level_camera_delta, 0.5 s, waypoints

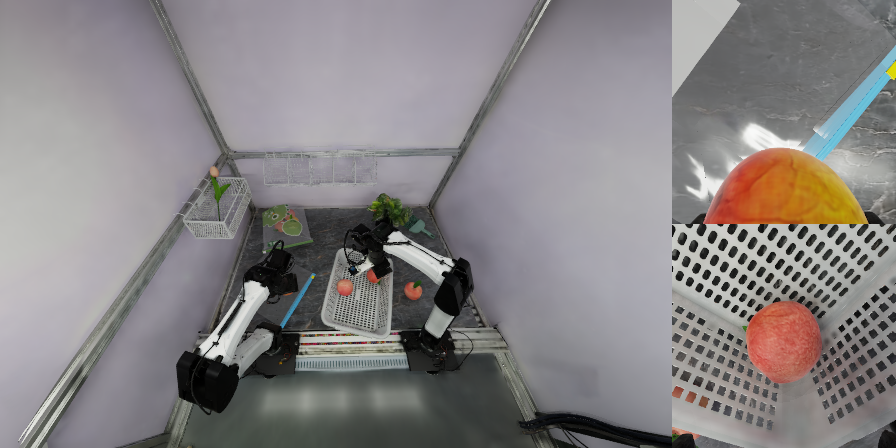R 171 727 374, 15 98 9, -42 -2 91, 90. L -200 759 292, 2 97 23, 97 -7 22, 66. Camera 884, 0 77 64, 100 0 0

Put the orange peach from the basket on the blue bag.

R500501500500500500501 L458536524506509498486
